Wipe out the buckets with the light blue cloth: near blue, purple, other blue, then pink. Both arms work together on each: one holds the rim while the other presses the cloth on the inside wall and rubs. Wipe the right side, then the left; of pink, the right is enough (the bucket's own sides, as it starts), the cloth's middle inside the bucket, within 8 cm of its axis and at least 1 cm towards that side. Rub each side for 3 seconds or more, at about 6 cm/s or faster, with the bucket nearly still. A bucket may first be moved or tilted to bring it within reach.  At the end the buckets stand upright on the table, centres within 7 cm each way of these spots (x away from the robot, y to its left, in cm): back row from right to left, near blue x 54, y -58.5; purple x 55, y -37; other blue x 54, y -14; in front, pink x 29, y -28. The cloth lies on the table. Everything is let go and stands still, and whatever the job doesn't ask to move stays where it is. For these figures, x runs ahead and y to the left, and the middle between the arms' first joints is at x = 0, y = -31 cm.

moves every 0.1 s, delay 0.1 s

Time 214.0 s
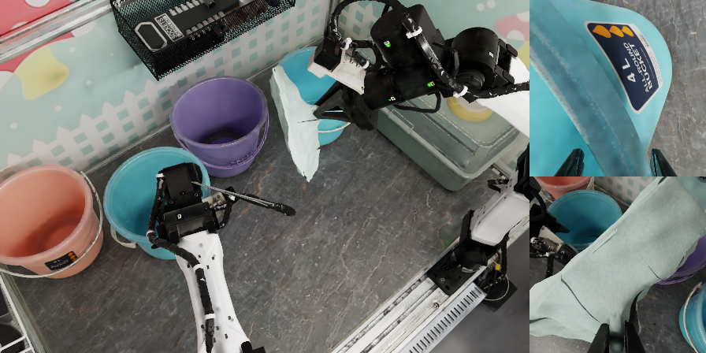C559 R523640371424564515519500598009 L457697343468587538553550431042

L500498501
L500498501
L500498501
hold
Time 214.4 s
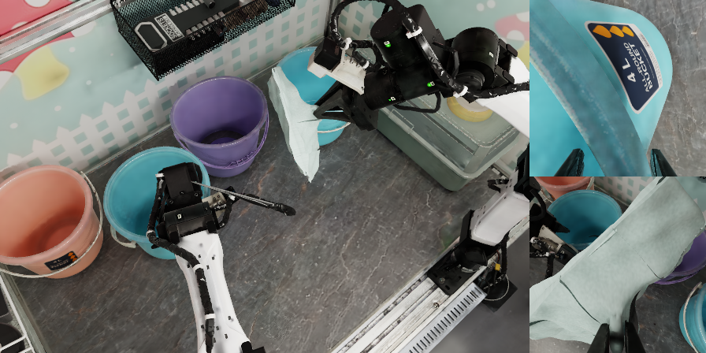C559 R523640371424564515519500598009 L457697343468587538553550432042

hold
hold
hold
hold
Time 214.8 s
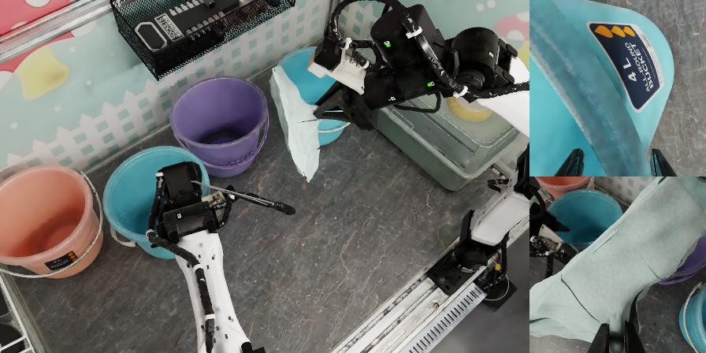C559 R523640371424564515519500598009 L457697343468586538553550432042

hold
hold
hold
hold
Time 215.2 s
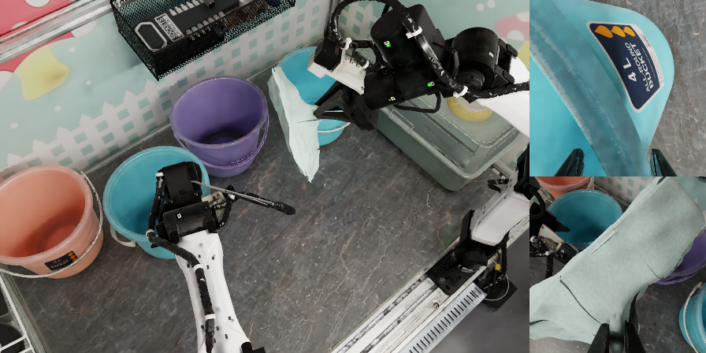C559 R523640371424564515519500598009 L457697343468586538553550432042

hold
L502497497
L503492496
L507479491
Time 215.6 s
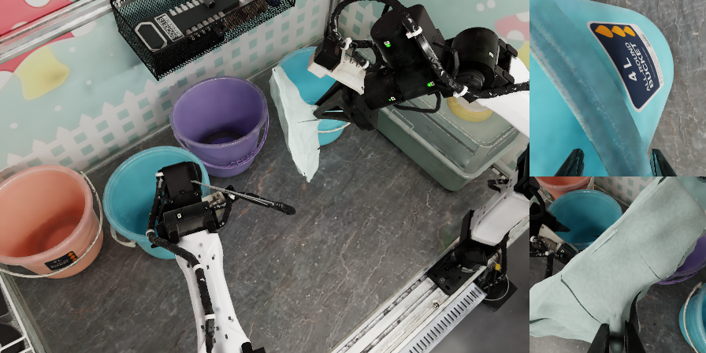C559 R523640371424564515519500598009 L457697343468586538553550432042

L510466487
L504458483500500500506
L496453479500499500506
L482466478500497500500
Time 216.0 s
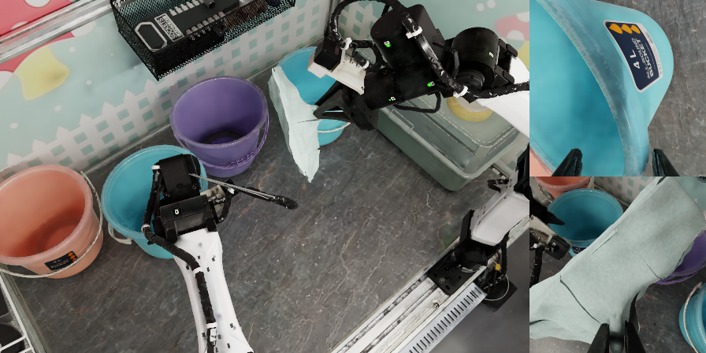C559 R523640371424564515519500598009 L457687342467586539554551433046

L470483478498496500500
L464497478496497499500
L465502484496499499500
L465503490497500498500
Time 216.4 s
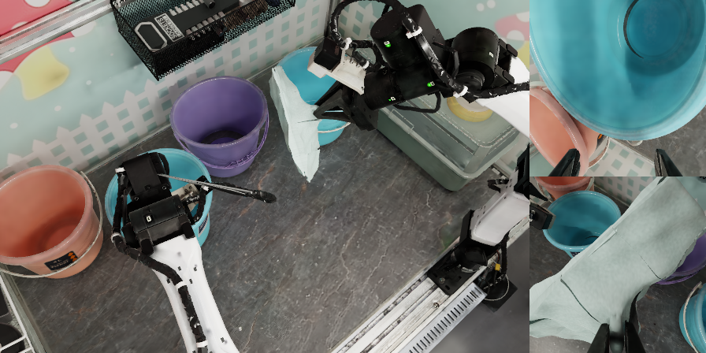C559 R523640371424564515519500598009 L445678335462585537559553439047

L465507493497501498500
L479509496497502497500
L479508496497502497505
L475507496498502497505
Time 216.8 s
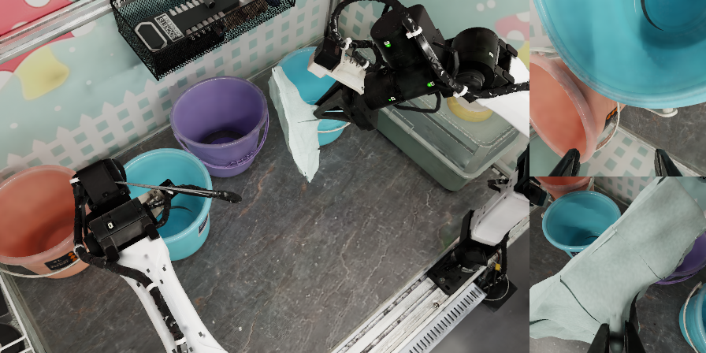C559 R523640371424564515519500598009 L433678332460585534562553442048

L468507496498501497500
L475509495498501497500
L481510497498502497500
L485510498498503497500
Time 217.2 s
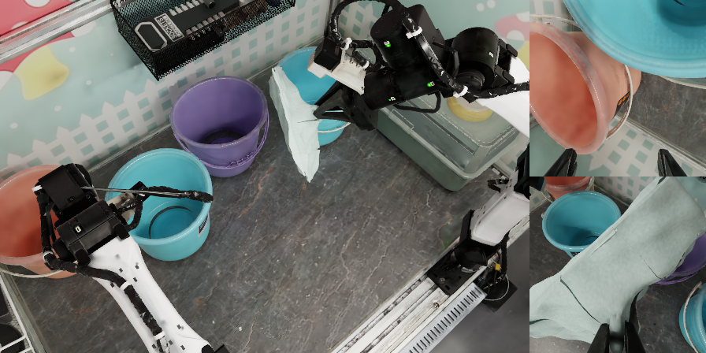C559 R523640371424564515519500598009 L422678329458585532564553445052

L484508499499503497500
L484509498499502497500
L488510499498502497500
L493509501498503497500
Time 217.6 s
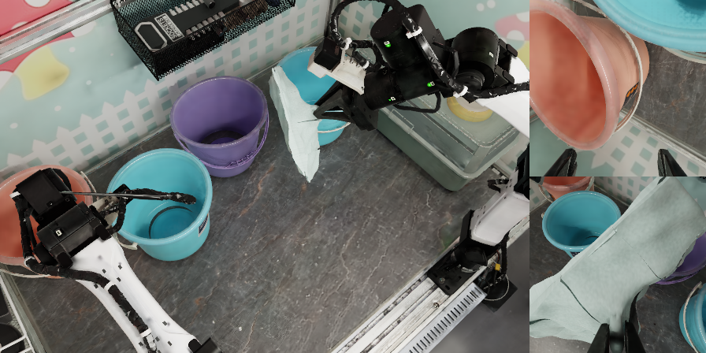C559 R523640371424564515519500598009 L414678328458585531566553446052

L495509502499503497506
L496509501499503497506
L496509500499503497500
L496509501499503497500
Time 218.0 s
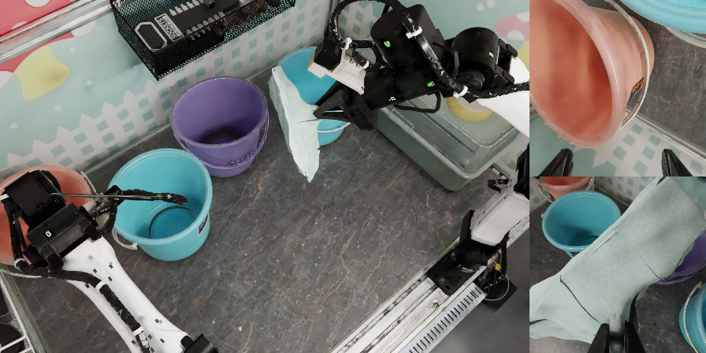C559 R523640371424564515519500598009 L411679327457585531566553446057

L496509502499503497500
L499509502498503497500
L502509503498503497500
L504509502498503497500
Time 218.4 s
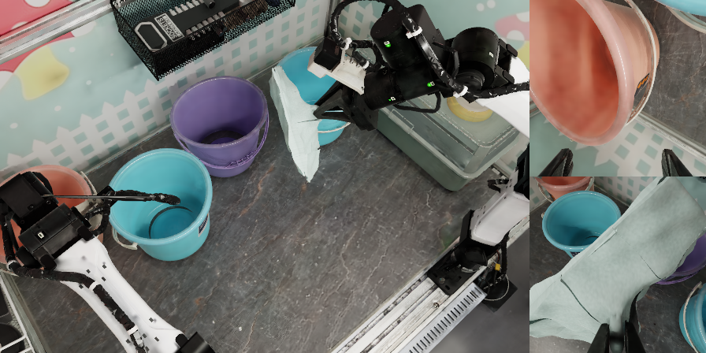C559 R523640371424564515519500598009 L409679327457585531566553447057

L505509502498503497500
L504509502499503497500
L504509502499503497500
L504508503499503497500
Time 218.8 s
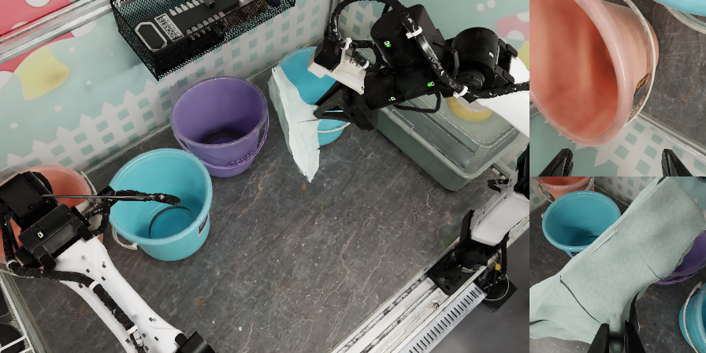C559 R523640371424564515519500598009 L409679327457585531566552447057

L503508502499502497500
L503506501
L502503500
hold
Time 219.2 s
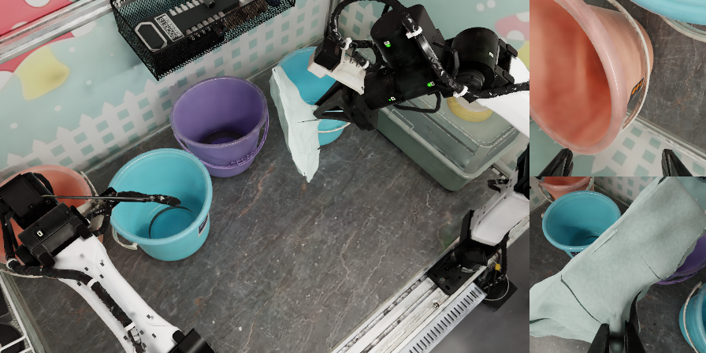C559 R523640371424564515519500598009 L409681327460586531567550445057

hold
hold
hold
hold
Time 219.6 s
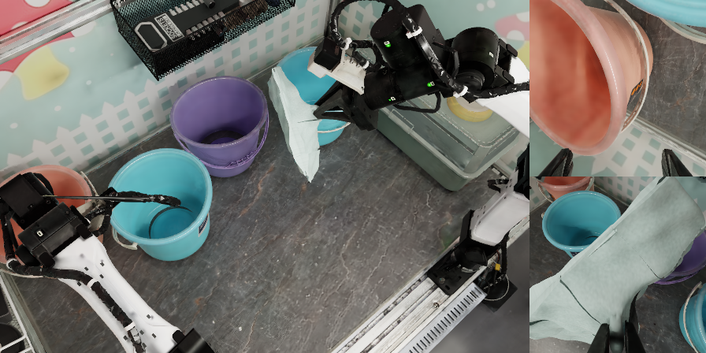C559 R523640371424564515519500598009 L410681328461587531567550445057

hold
hold
hold
L500498500
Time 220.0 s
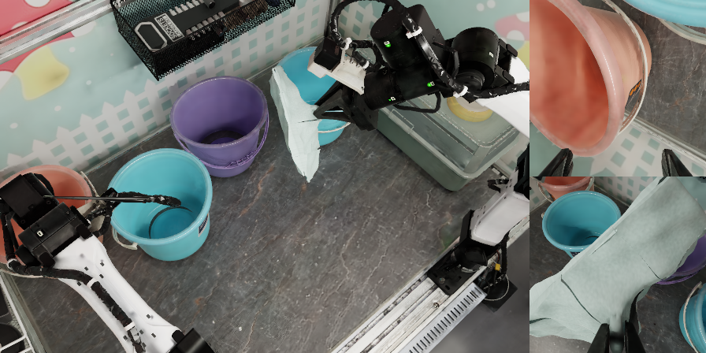C559 R523640371424564515519500598009 L410681327461587531567550444057

L500498500
L500498500
L500498500
hold
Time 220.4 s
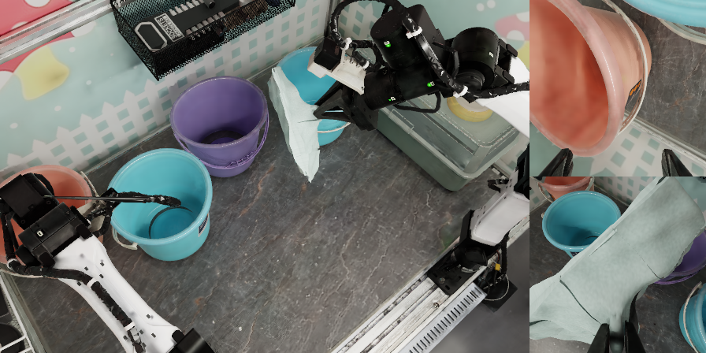C559 R523640371424564515519500598009 L410681327461587531567550444057

hold
L500498500
hold
hold
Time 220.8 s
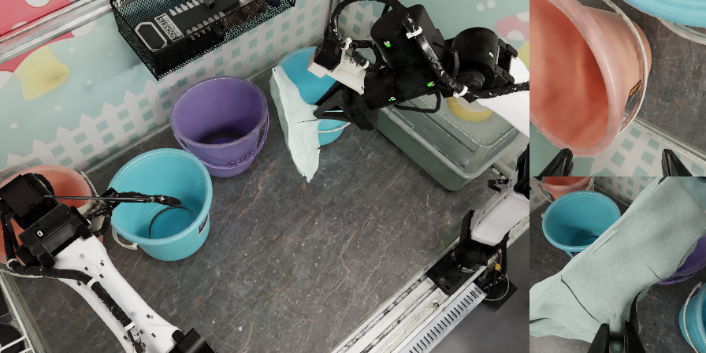C559 R523640371424564515519500598009 L410681327461587531567550444057

hold
hold
hold
hold
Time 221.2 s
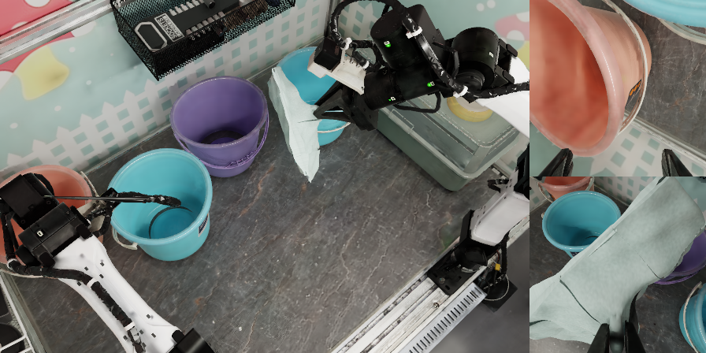C559 R523640371424564515519500598009 L410681327461587531567550444057

hold
hold
hold
hold
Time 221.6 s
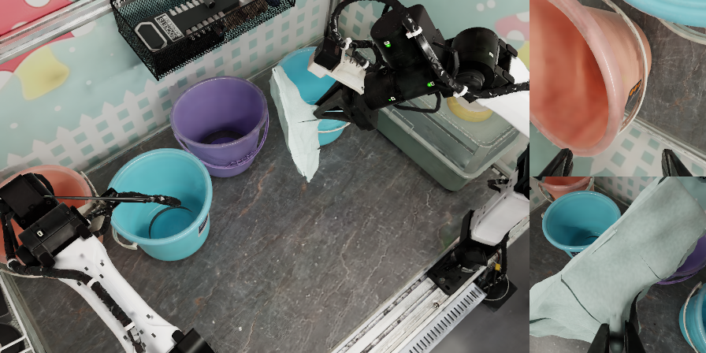C559 R523640371424564515519500598009 L410681327461587531567550444057

hold
hold
hold
hold
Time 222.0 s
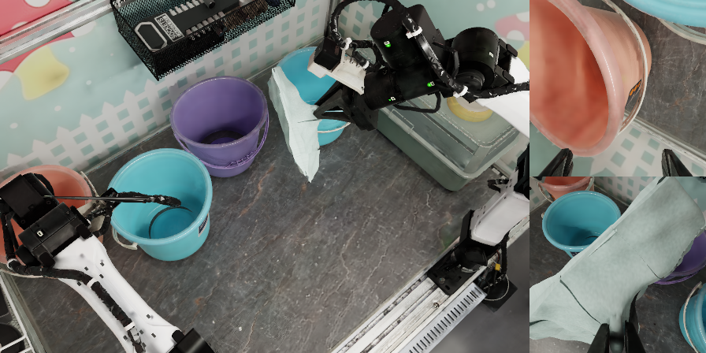C559 R523640371424564515519500598009 L410681327461587531567550445057

hold
hold
hold
hold
hold
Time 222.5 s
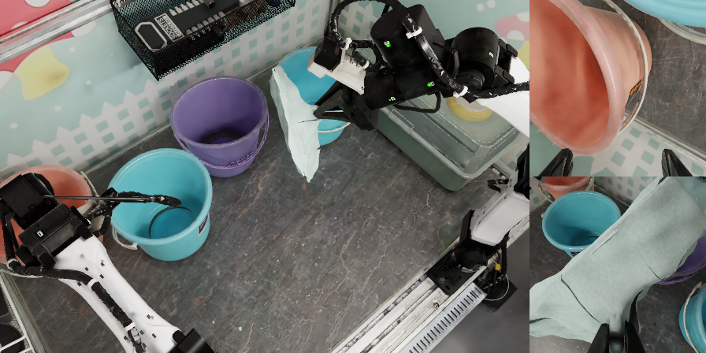C559 R523640371424564515519500598009 L410681327461587531567550445057

hold
hold
hold
hold
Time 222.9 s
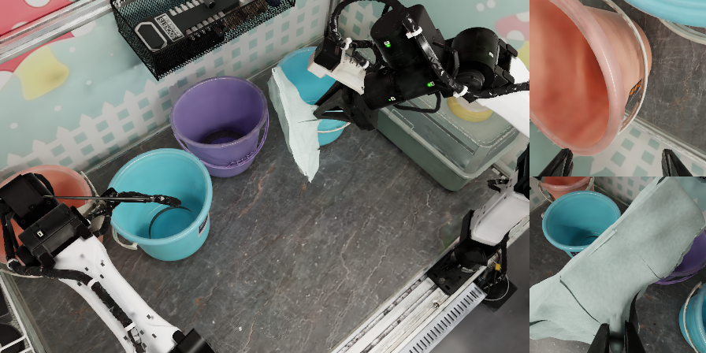C559 R523640371424564515519500598009 L410681327461587531567550445057

L498503501
L496506503
L492516506500501500494
L489525509499501500494
L491524507
L489526508499501499493
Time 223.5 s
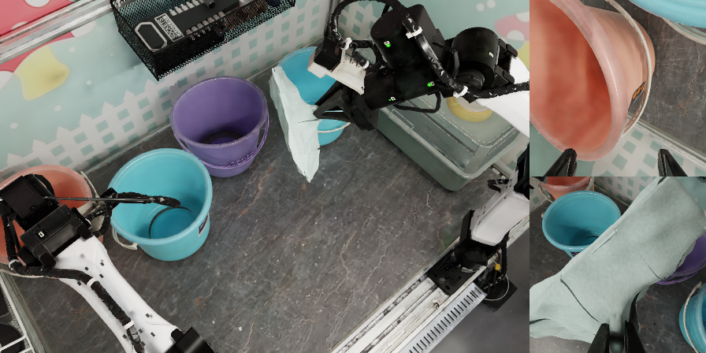C559 R523640371424564515519500598009 L409683328460586532566551445052

L488529509499501499493
L488533509
L489530508497501498500
L490529507497501498494
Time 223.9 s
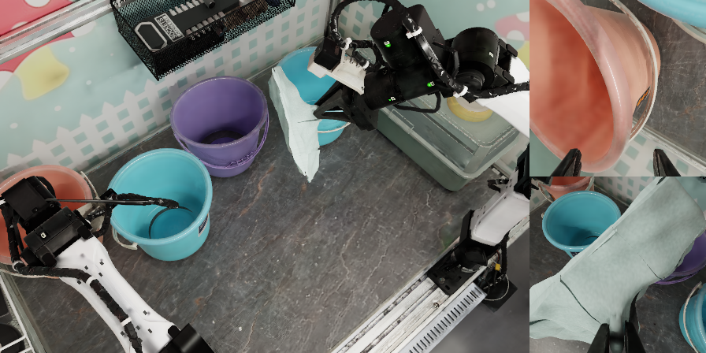C559 R523640371424564515519500598009 L407686330459585533566553446045

L491527506497501498494
L492526505498501498500
L492527504497501497500
L493528504497501497500
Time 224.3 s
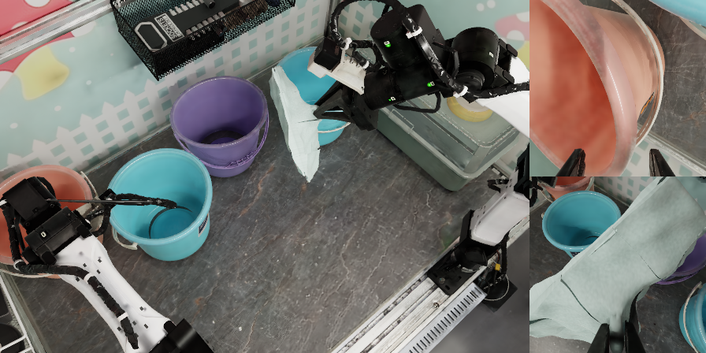C559 R523640371424564515519500598009 L405689332458585533565553446040

L493528504497501497500
L493527504497501497500
L494525503497501497484
L495524502497501497484
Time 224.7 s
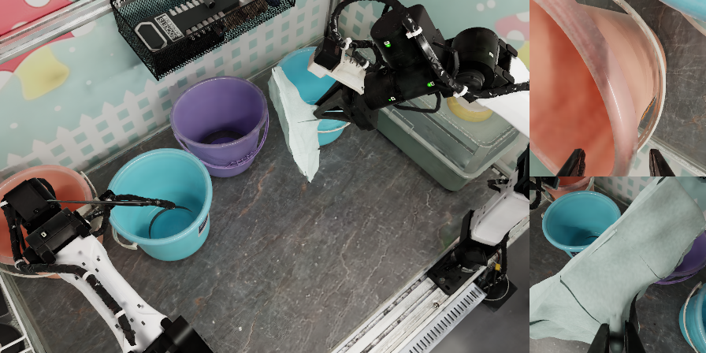C559 R523640371424564515519500598009 L404691332458585533565553446036

L496522501497501497491
L496521501497501497500
L496520501497501497500
L496520501497501497500
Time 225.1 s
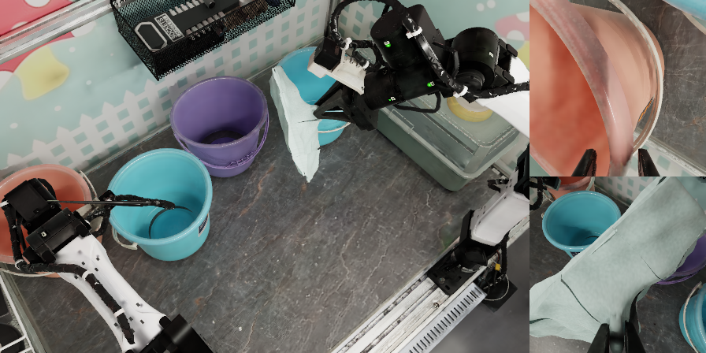C559 R523640371424564515519500598009 L404692333458585533565553446024

L497518501497501497484
L499511501498501498484
L502506499499501499488
L502506499499501498489
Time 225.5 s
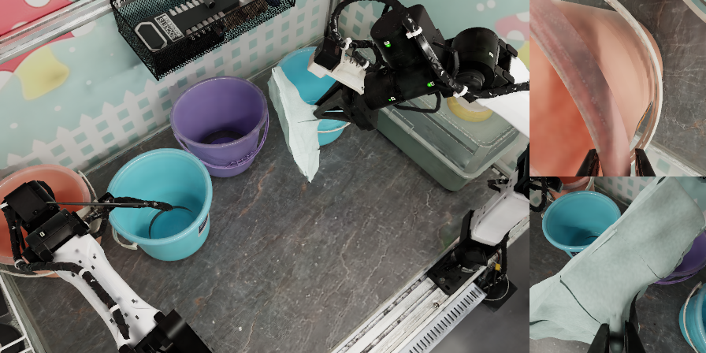C559 R523640371424564515519500598009 L403695333459586532566551445020

L502506499499500498489
L502506499
L502505499
L502505499
L502505499
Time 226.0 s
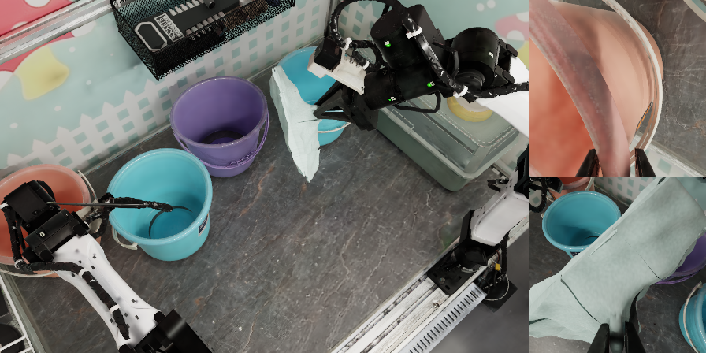C559 R523640371424564515519500598009 L402695333459586532565552445020

L502505499
L502505499
L502505499
L502505499
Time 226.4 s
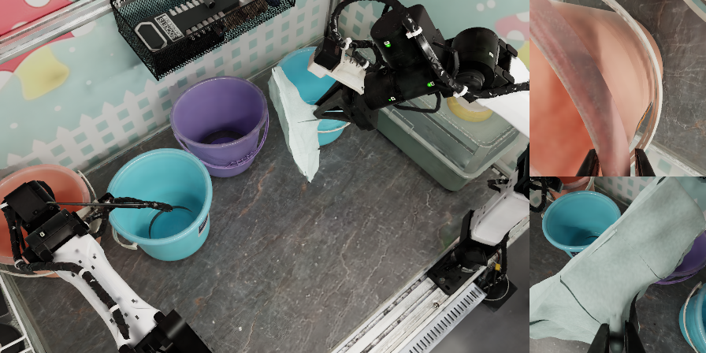C559 R523640371424564515519500598009 L402695333459586532565552445020

L502505499
L502505499
L502505499
L502505499
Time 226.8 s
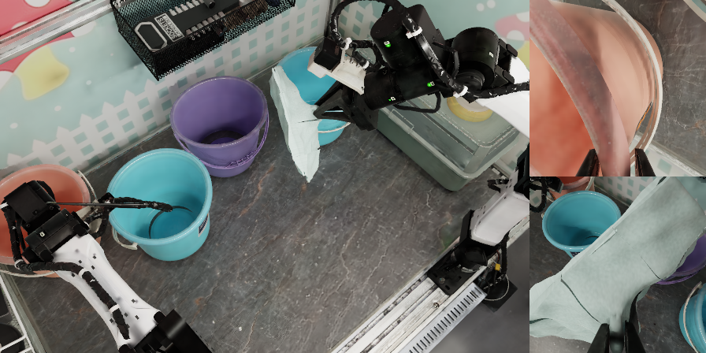C559 R523640371424564515519500598009 L402695333459586532565552445020

L502505499
L502505499
L502505499
L502505499
L502505499
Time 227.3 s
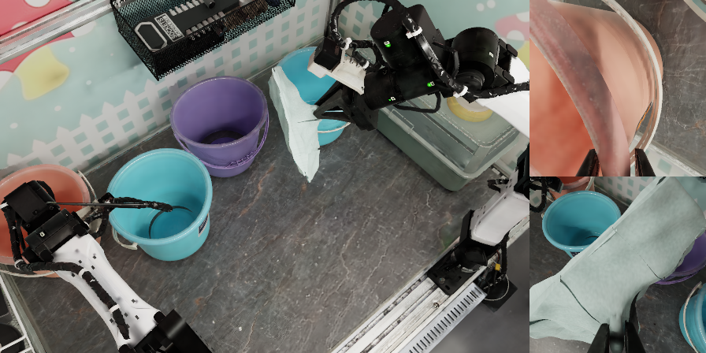C559 R523640371424564515519500598009 L402695333459586532565552445020

L502505499
L502505499
L502505499
L502505499
L502505499
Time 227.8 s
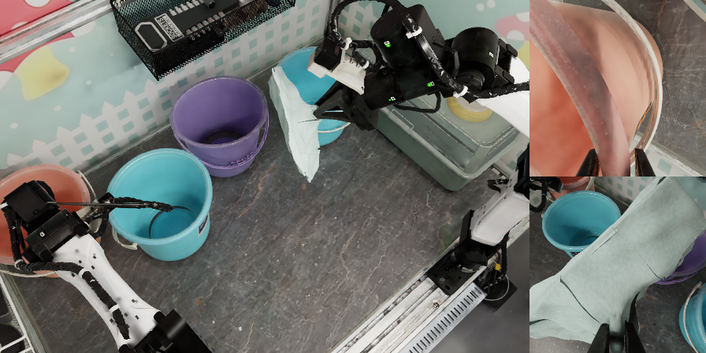C559 R523640371424564515519500598009 L402695333459586532565552445020

L502505499
L502505499
L502505499
L502505499
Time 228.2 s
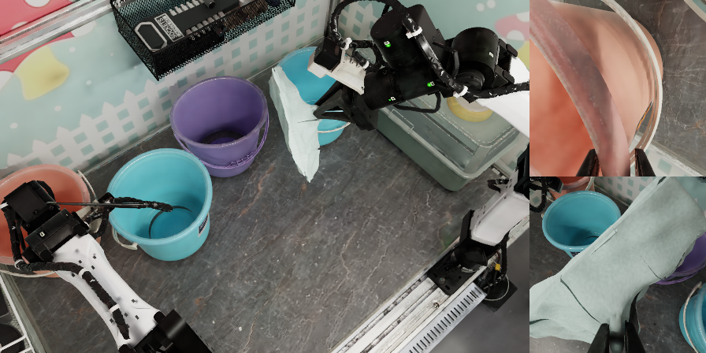C559 R523640371424564515519500598009 L402695333459586532565552445020

L502505499
L502505499
L502505499
L502505499
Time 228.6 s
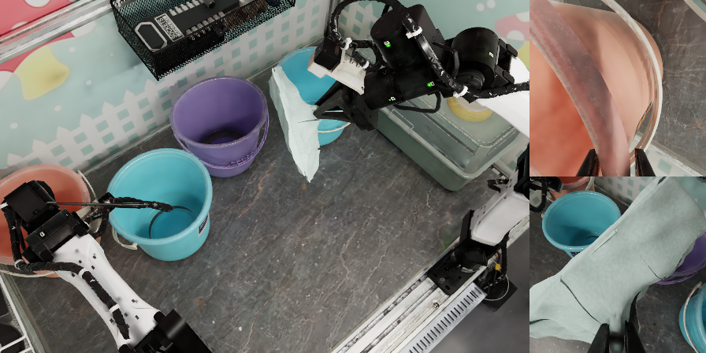C559 R523640371424564515519500598009 L402695333459586532565552445020

L502505499
L502505499
L502505499
L502505499
L502505499
L502505499
L502505499
L502505499
L502505499
L502505499
L502505499
L502505498
L502505498
L502505499
L502505499
L502505499
L503505499
L503505498
L502505498
L503505498
L503505499
L503505498
L502505498
L503505498
L503505498
L503505498
L503503499
L503500498
L503493498
L502486499
L510477493500493499490
L518468486500488500490
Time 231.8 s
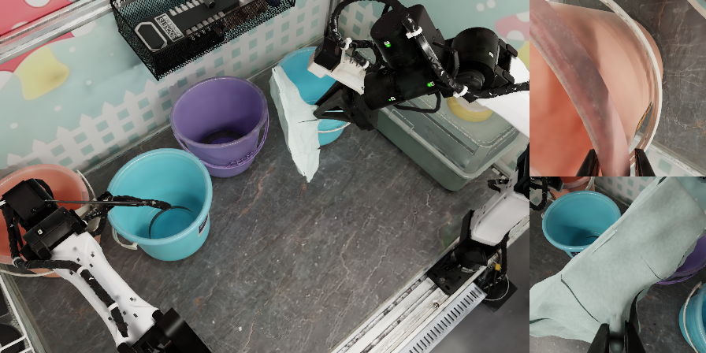C559 R523640371424564515519500598009 L402695333460586531566551444020

L526461478501482501490
L533453470500478502490
L529453473501480503490
L527453469502481506490
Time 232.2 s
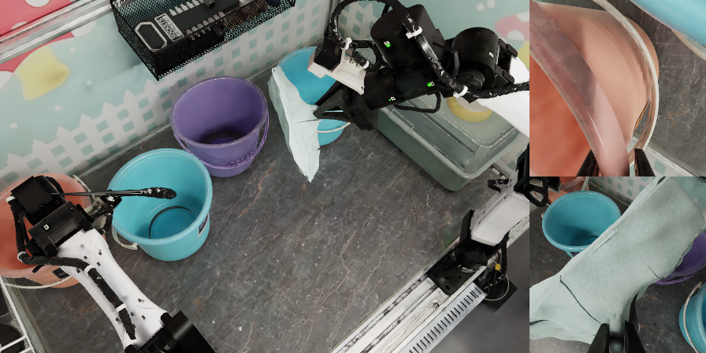C559 R523640371424564515519500598009 L409693329462590522576544452019

L523452468504482509490
L520453469505484511490
L520453468506488512490
L520456469507491513490
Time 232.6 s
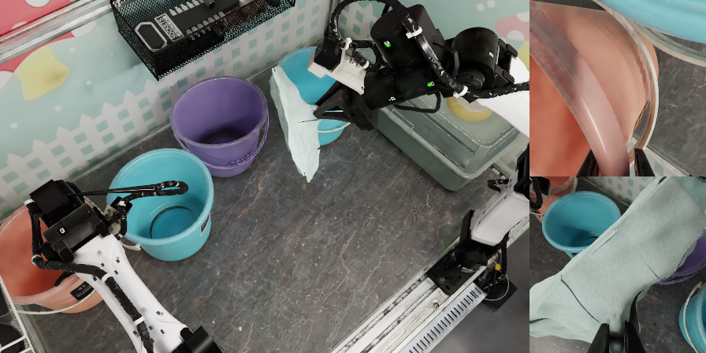C559 R523640371424564515519500598009 L419690319464592512584538462019

L519458469508493513490
L520459469508496514490
L519460469509499514490
L518462470508501514490
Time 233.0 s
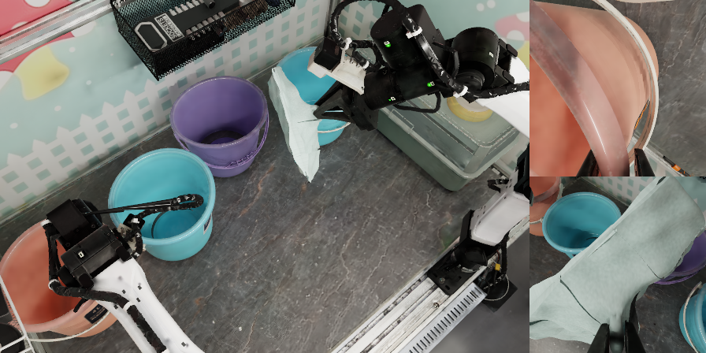C559 R523640371424564515519500598009 L427689310464593509586537467019

L517462471509505514490
L517464472509509514490
L517467471508511513490
L520468473508513513490
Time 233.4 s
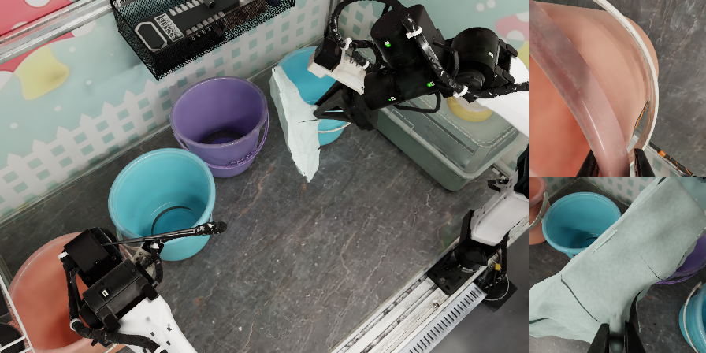C559 R523640371424564515519500598009 L437687297463592512585539464019

L523469476508514512490
L524472478508514511490
L528473482507513511490
L532475485507512511490
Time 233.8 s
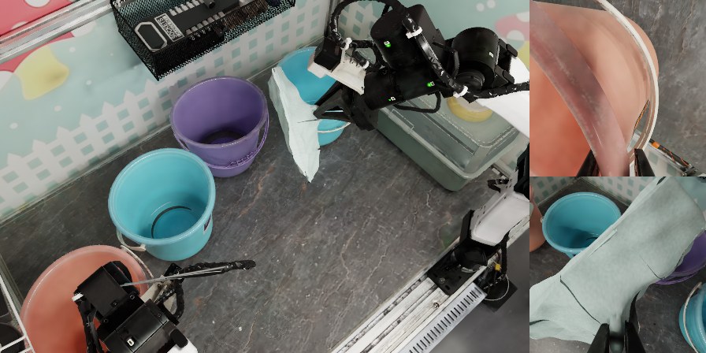C559 R523640371424564515519500598009 L445685288464592517581540457019

L534477488507511511490
L537479491507511510490
L538481492507512510490
L536483493507510509490
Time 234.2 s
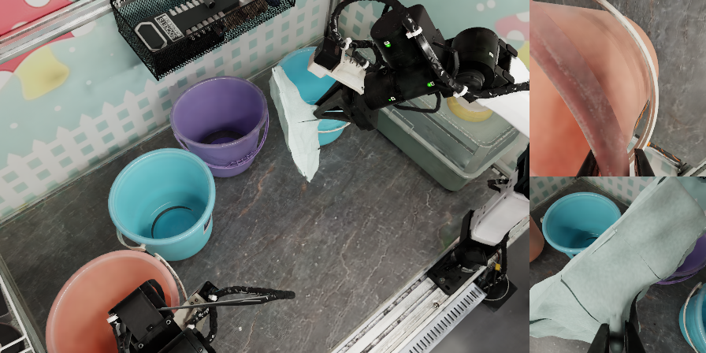C559 R523640371424564515519500598009 L460684283465591523574542446019

L535486493507511509490
L534488494508512509490
L527489496508510509490
L526490499509512508490
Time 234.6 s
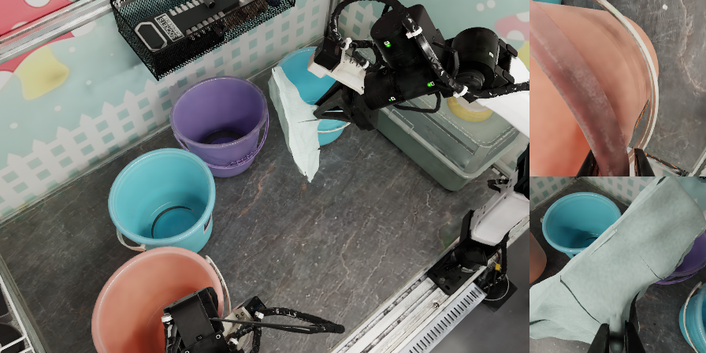C559 R523640371424564515519500598009 L473684282470591529564541435019

L525491503510514508490
L526491510511518507490
L525490515512519506490
L523486524513518505490
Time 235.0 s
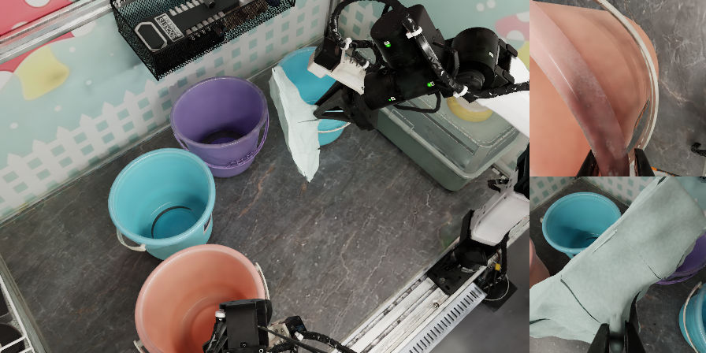C559 R523640371424564515519500598009 L487687282479592534544540420019

L523484532514518504490
L514482530515512503490
L513481538516510502490
L515479543516511501490
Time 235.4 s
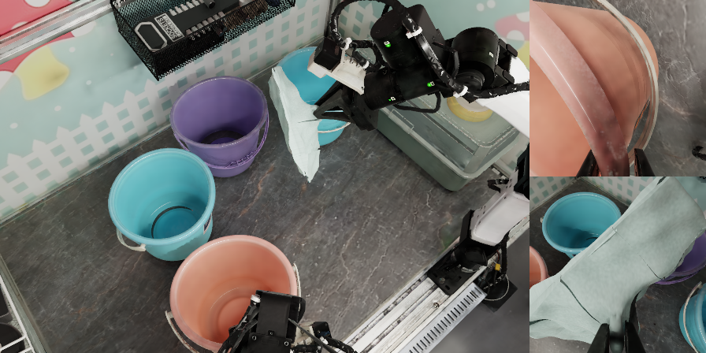C559 R523640371424564515519500598009 L495689286485592536527539412019

L519479547516513501490
L522477553517513500490
L524472556519513499490
L522472551518511499490
